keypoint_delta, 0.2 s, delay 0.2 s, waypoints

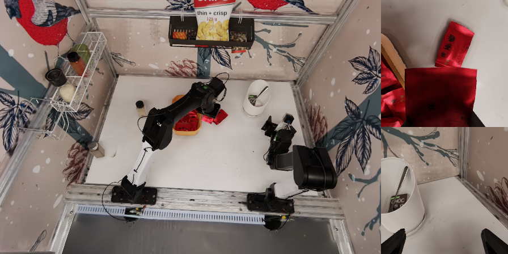R 430 841 526, 34 17 93, 93 8 -35, 85. L 101 860 581, 20 96 21, 90 -9 -43, 42. Camera 974, 0 86 51, 100 0 0

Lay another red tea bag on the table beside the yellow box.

R500500500 L545505485508496502530491521
